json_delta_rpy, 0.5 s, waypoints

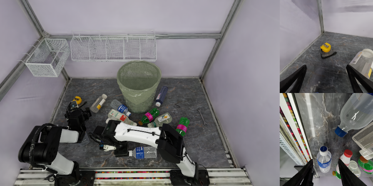R 124 38 93, 1 -17 -99, 100 4 0, 63. L 375 359 96, 86 41 -31, 41 -91 -7, 93. Camera -121 -40 885, 62 0 -78, -1 -100 0

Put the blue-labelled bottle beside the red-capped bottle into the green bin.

{"right": {"position": {"x": -3.5, "y": -9.2, "z": 0.8}, "rotation": {"roll": -2.9, "pitch": 0.7, "yaw": -0.1}, "grip": 0.66}}
